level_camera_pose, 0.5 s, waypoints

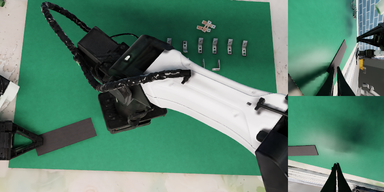R 31 802 230, -3 100 -2, 95 3 30, 1. L -142 835 193, 85 52 12, 53 -83 -17, 6. Camera 854, 7 94 32, 100 -7 0
R508700307497600498595503530001 L465709298585552512553417483006

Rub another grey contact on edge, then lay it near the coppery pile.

R487706307493600496597507521000 L462714295579561509561421491007
